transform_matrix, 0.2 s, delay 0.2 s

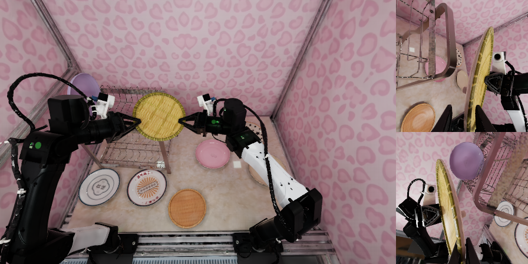R 314 -3 429, 20 98 -4, 33 -10 -94, 5. L 279 149 457, 59 -69 -41, -15 -60 79, 30. Camera -122 -60 890, 64 0 -77, -1 -100 -1
right matrix: 0.922 0.335 0.195 0.314 -0.171 -0.100 0.980 -0.003 0.348 -0.937 -0.035 0.429; gripper: 0.005
left matrix: 0.793 -0.152 0.590 0.279 0.401 -0.599 -0.693 0.149 0.459 0.786 -0.415 0.457; gripper: 0.030

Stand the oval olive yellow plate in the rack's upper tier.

right gripper: 0.000
left matrix: 0.788 -0.158 0.595 0.282 0.407 -0.592 -0.696 0.145 0.462 0.791 -0.402 0.459; gripper: 0.000
